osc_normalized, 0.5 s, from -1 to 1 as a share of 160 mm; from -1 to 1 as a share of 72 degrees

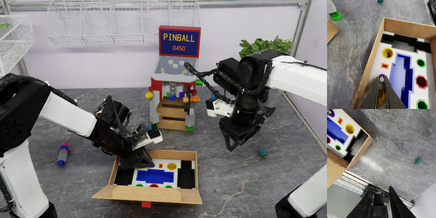R 187 -190 165, 7 5 -100, 57 -82 0, 36. L 243 43 47, 9 -70 -71, -99 -13 0, 8. Camera -357 22 678, 81 -3 -58, -4 -100 0

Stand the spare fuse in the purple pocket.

[0.000, 0.000, 0.000, 0.000, 0.000, 0.000, 0.20, 0.000, -0.001, 0.106, 0.000, 0.003, 0.000, 0.70]
